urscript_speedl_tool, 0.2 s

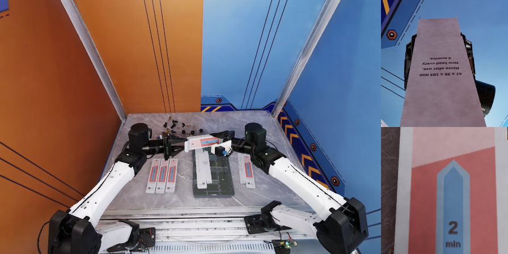R 81 560 428, -86 25 45, 4 -84 55, 48. L -40 527 386, 96 16 23, 1 -85 53, 27. Camera 847, -2 74 67, 100 3 0

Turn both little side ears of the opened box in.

speedl(in_tool([-0.003, 0.001, -0.001, 0.00, 0.00, 0.00]), a=5) # right
rq_move(160) # right
speedl(in_tool([0.006, 0.000, 0.014, -0.01, 0.01, 0.01]), a=5) # left
rq_move(185) # left
